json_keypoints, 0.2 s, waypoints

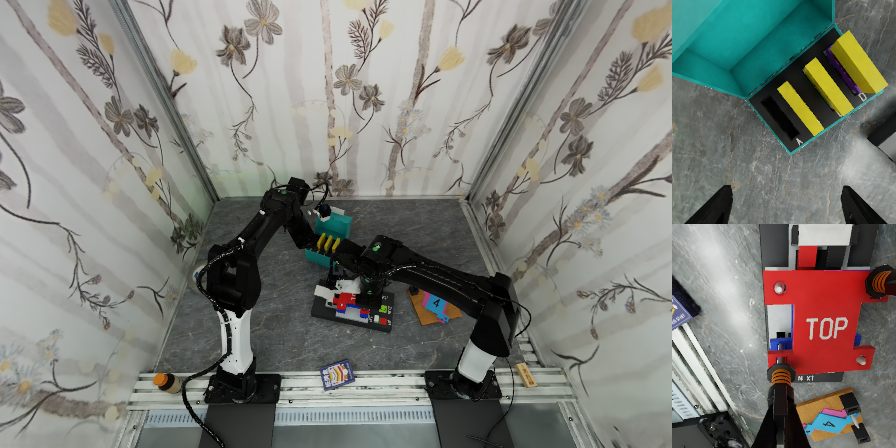R 191 -44 165, 1 -1 -100, 97 -23 1, 7. L 430 149 155, 21 -18 -96, -87 -48 -11, 78. Camera -130 52 908, 63 -1 -78, -2 -100 0
{"right": {"points": [189.9, -43.1, 284.8, 177.7, -40.9, 164.7, 204.2, -47.1, 165.0]}, "left": {"points": [404.2, 170.1, 269.8, 387.4, 125.6, 149.3, 472.6, 172.0, 159.8]}}

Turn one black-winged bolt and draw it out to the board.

{"right": {"points": [189.5, -45.8, 276.6, 180.0, -46.0, 156.5, 199.5, -50.6, 156.7]}, "left": {"points": [404.1, 170.1, 269.6, 387.1, 125.6, 149.1, 472.5, 172.1, 159.5]}}
